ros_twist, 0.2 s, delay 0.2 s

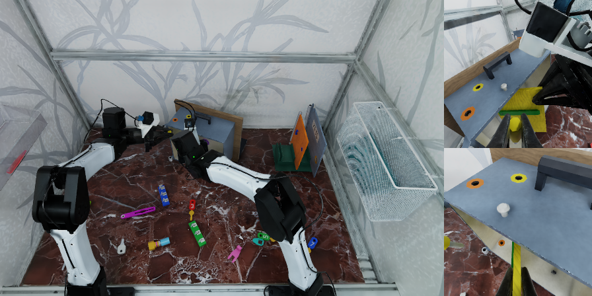R 467 47 200, 85 13 -51, 16 -99 1, 6. L 479 126 248, 31 -94 -17, -94 -26 -23, 12. Camera -151 -43 902, 65 -2 -76, -1 -100 2

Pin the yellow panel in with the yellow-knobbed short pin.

right_twist: {linear: {x: 0.000, y: 0.000, z: 0.000}, angular: {x: 0.00, y: 0.00, z: 0.00}}
right_gripper: {position: 0.000}
left_twist: {linear: {x: 0.116, y: -0.042, z: 0.089}, angular: {x: 0.06, y: 0.20, z: 0.41}}
left_gripper: {position: 0.000}
